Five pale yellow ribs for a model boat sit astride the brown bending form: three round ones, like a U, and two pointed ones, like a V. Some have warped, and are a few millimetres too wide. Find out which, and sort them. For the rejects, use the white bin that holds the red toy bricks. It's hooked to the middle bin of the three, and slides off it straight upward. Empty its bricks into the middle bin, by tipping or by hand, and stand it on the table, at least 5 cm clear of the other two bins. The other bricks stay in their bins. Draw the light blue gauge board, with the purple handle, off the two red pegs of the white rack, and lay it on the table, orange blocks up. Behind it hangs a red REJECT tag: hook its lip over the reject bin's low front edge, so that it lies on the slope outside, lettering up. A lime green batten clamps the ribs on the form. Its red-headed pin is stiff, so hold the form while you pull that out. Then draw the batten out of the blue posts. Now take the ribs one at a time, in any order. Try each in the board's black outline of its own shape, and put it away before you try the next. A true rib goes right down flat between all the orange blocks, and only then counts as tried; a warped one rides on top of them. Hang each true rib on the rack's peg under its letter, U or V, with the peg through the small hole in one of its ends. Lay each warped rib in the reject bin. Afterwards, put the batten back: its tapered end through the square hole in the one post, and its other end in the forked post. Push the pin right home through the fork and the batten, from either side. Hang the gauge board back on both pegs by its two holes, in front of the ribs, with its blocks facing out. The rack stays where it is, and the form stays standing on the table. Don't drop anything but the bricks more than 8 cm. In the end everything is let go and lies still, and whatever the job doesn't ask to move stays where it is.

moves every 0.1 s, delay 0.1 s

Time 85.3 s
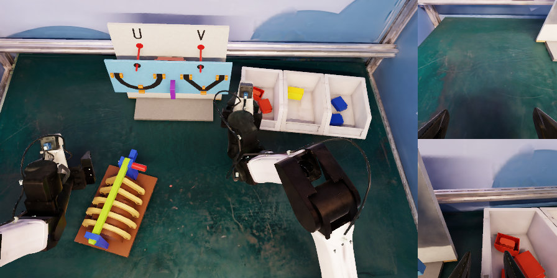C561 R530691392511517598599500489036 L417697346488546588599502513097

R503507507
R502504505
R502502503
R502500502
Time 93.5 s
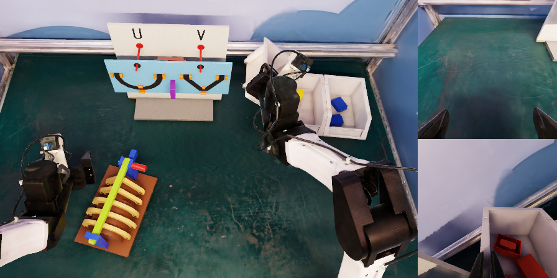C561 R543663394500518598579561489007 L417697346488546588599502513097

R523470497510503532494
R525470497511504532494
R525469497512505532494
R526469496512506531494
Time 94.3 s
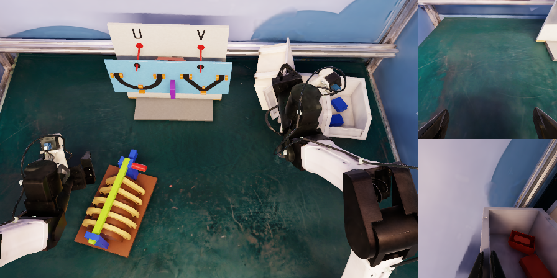C561 R555662394503510599535593490007 L417697346488546588599502513097

R532486496515515527494
R532490497515516527494
R529494496514515527494
R527496493514515526494
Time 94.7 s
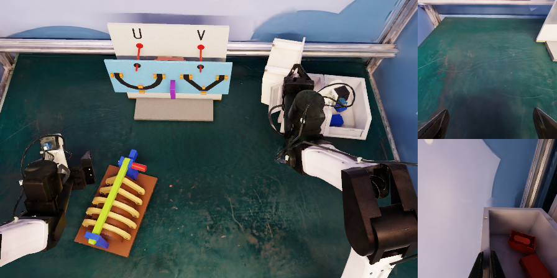C561 R562661393515502599512599496007 L417697346488546588599502513097

R526495491516515526494
R526494490517515525494
R524494490516514523494
R521494490515512521494
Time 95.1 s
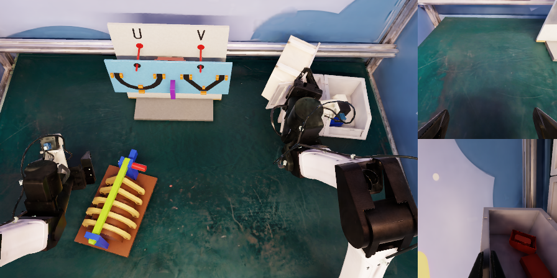C561 R569663391529496596490599507007 L417697346488546588599502513097

R518494490515511519494
R516496491514510517494
R514499491513509516494
R512501491512508515494
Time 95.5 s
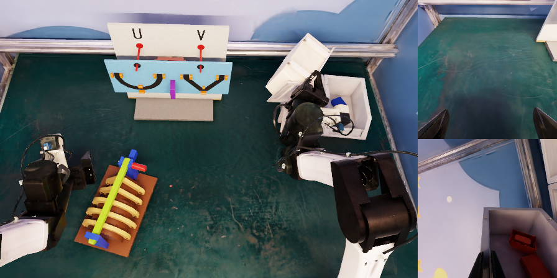C561 R574662388541491591477595520007 L417697346488546588599502513097

R510501490512508514494
R509502490512508514494
R508503490512507513494
R508504490512507513494
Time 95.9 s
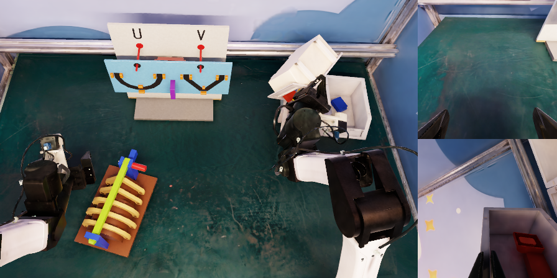C561 R577663386549487586468589531007 L417697346488546588599502513097

R506502492510505510494
R505502492509505509494
R504503492509505509494
R504504493508505508494
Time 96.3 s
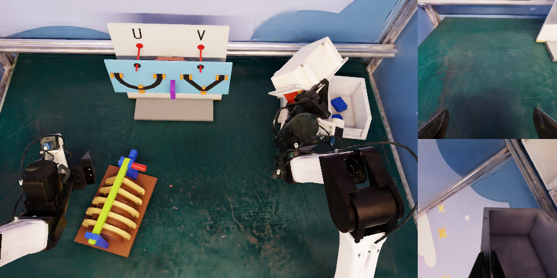C561 R579664384556484582463583541007 L417697346488546588599502513097

R504507494508505508494
R504507494508505509494
R503504495507504508494
R502500497506502506494
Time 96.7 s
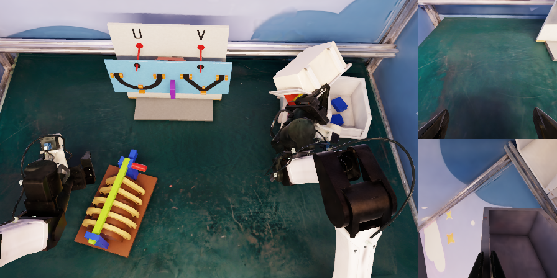C561 R580667381561484577460578548007 L417697346488546588599502513097

R501496499505501504494
R500496500505500503494
R500497501504500502494
R499497501504499502494
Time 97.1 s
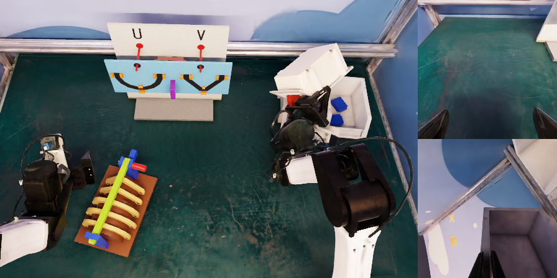C561 R580667381563483576459576550007 L417697346488546588599502513097

R499496501503499502494
R499495501503499502494
R499494501503500501494
R499494501
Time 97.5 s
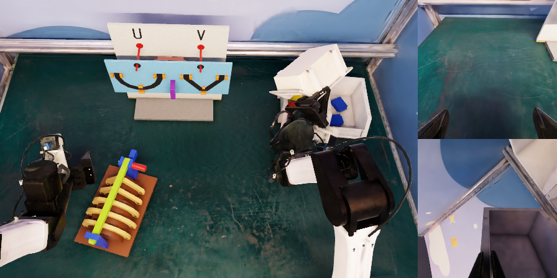C561 R580668381563484576458575551007 L417697346488546588599502513097

R499495500
R500498499
hold
hold
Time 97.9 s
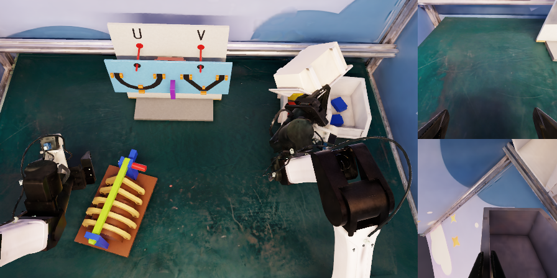C561 R580667381563483576458574552007 L417697346488546588599502513097

hold
R500496502497498496494
R499494504494496493494
R495490509490492488494
R489486513485489484494
R488483516481487480494
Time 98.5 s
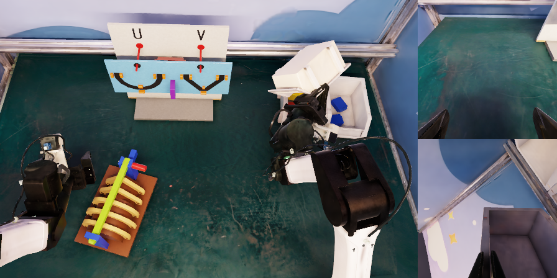C561 R579666382559482578460578549007 L417697346488546588599502513097

R488484517477486478494
R487489518475486476494
R485496518474485475494
R481500516475485474494
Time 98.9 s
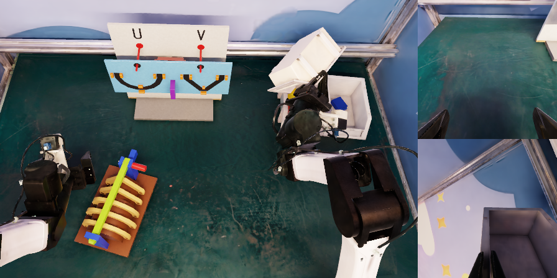C561 R575658386547481586470588536007 L417697346488546588599502513097

R478500514476485473494
R475497512479485473494
R473494510481485472494
R474491509482485472494
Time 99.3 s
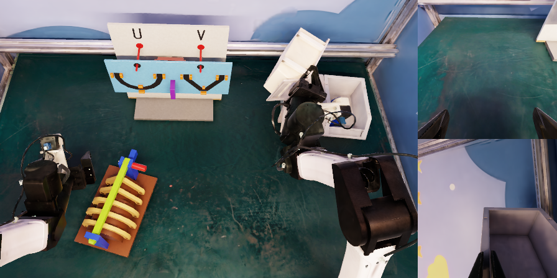C561 R569658389531488594488598517007 L417697346488546588599502513097

R474489508483486472494
R474488507484486473494
R474488506484486473494
R477490501483487473494
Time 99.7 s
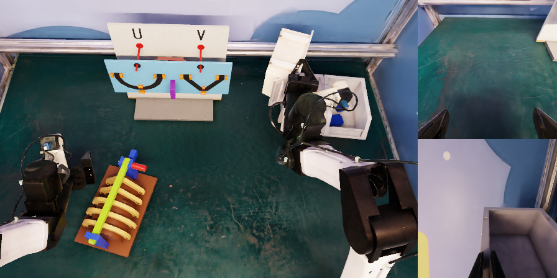C561 R562654393515493599514599504007 L417697346488546588599502513097

R477491496483487472494
R484492479483491473494
R490491465484495473494
R496495463486498478494
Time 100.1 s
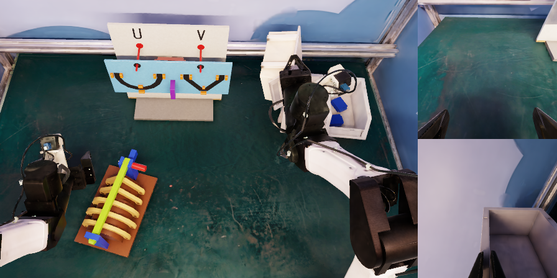C561 R557651391506501600534594497007 L417697346488546588599502513097

R502502458486501479494
R507510457485504480494
R511515451484506479494
R511512462487506484494
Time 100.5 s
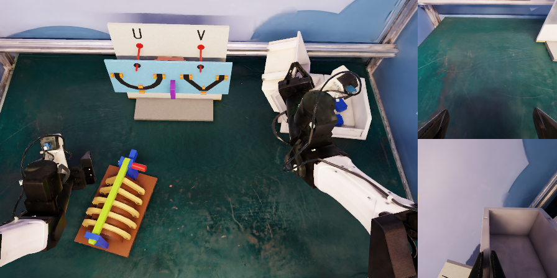C561 R555646379505505600550586493007 L417697346488546588599502513097

R512509461488506484494
R513510459487507483494
R513513451485507480494
R512512461487506483494
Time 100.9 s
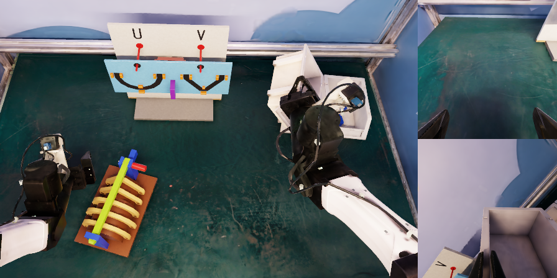C561 R556644368510508599560579488007 L417697346488546588599502513097

R514515461486507482494
R515522458485508481494
R514527453483508479494
R515532453483509477494
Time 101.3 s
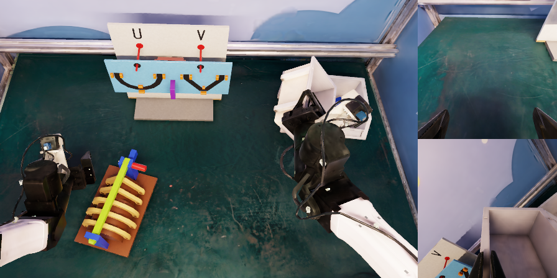C561 R558642356515510598570570482007 L417697346488546588599502513097

R517538455483510476494
R517543461483510477494
R517550465483510477494
R517551468485510477494
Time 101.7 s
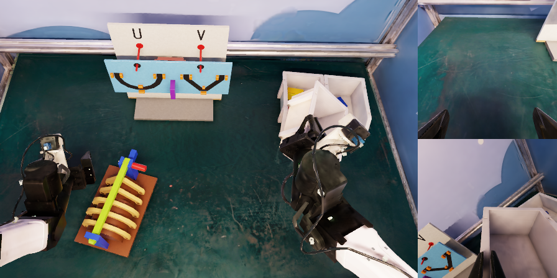C561 R559647345522513597579556474007 L417697346488546588599502513097

R516554468485510476494
R515539476489508482494
R515534477491509483494
R516535476492509482494
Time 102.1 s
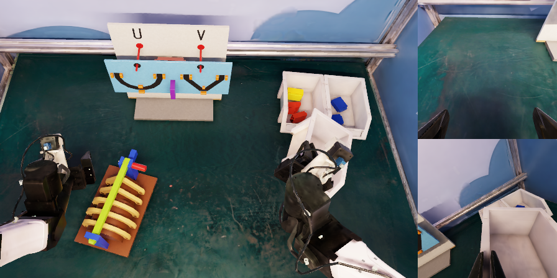C561 R560660337529518594586539466007 L417697346488546588599502513097

R514545472490509480494
R514539478490508482494
R515538478491509482494
R516539476491509481494
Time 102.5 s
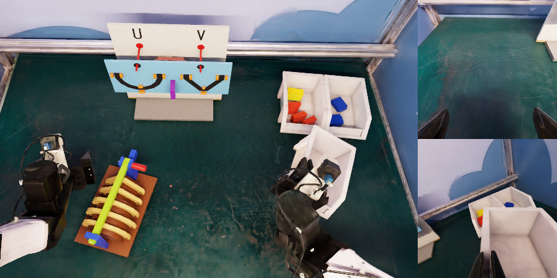C561 R561670332535517592589527462007 L417697346488546588599502513097

R515545473490509479494
R516537477491509482494
R516530481493509484494
R516525483494508486494
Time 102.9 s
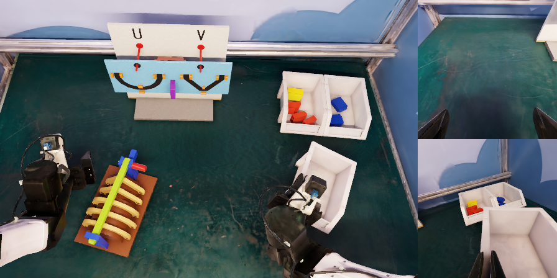C561 R561680326540517590590513458007 L417697346488546588599502513097

R515527483493508486494
R515525483493507487494
R515522486494506489494
R515521488494506490494
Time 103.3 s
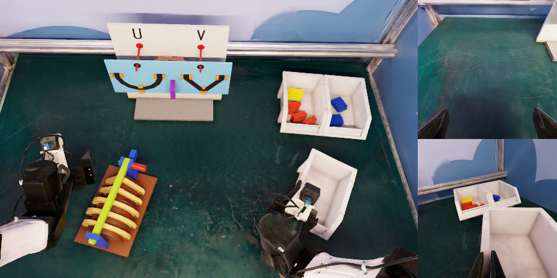C561 R561685324543515589589508455007 L417697346488546588599502513097

R515520489494505491494
R514519490494505491494
R514519489494504491494
R514520489494504491494
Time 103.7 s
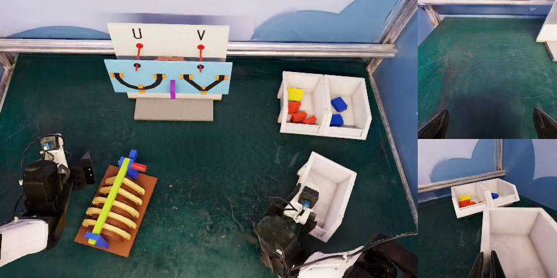C561 R562688324544515588589508454007 L417697346488546588599502513097

R513517489494504491494
R513514490493504491494
R513512490493504491494
R513512490493504490494
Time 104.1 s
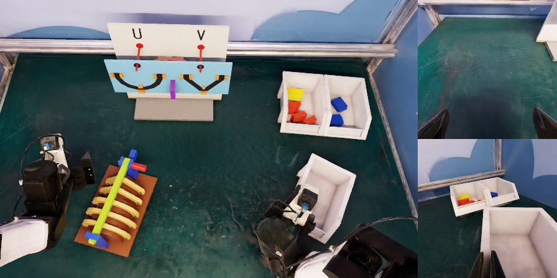C561 R562690324545514588588508454007 L417697346488546588599502513097

R513512490493504491494
R513513490492504490494
R512513490492503490494
R512513491492503490494
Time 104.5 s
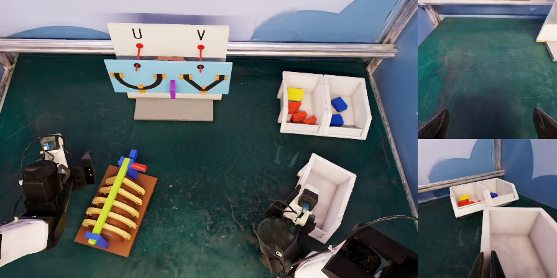C561 R562690324545513588588509454007 L417697346488546588599502513097

R511513491492503490494
R508511495493502492494
R503507498495500495494
R500505500496499497494
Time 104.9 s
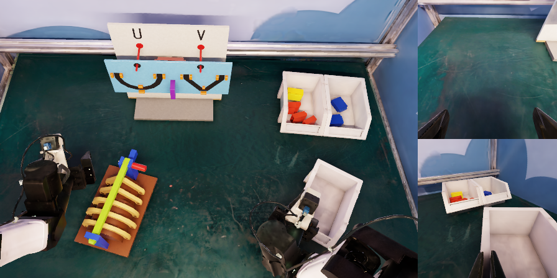C561 R565692321549514586587502451007 L417697346488546588599502513097

R498504501497499498494
R498502501
R498501502
R498501501
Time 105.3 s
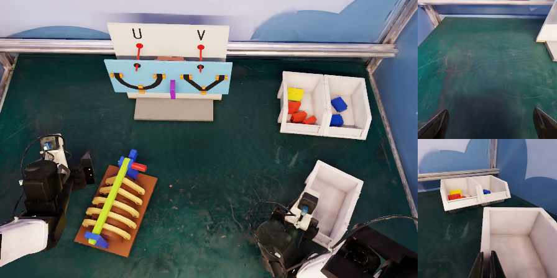C561 R566693321549515586587499451007 L417697346488546588599502513097

R498501501
R498501501
R498501501
R498501501
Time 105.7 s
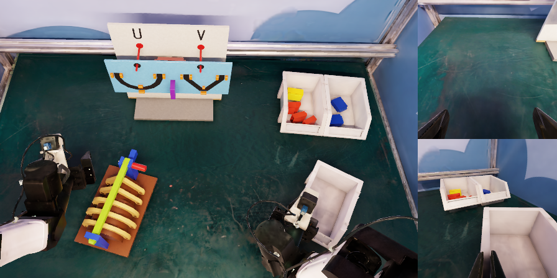C561 R565693321549515586587498450007 L417697346488546588599502513097

R498501501500499500534
R498501501500499500534
R498500501500499501524
hold
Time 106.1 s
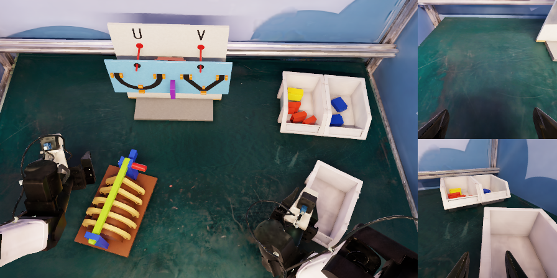C561 R565693321549516586587497451039 L417697346488546588599502513097

hold
R499497501
R499497501
R500497501
R497484497
R495471493
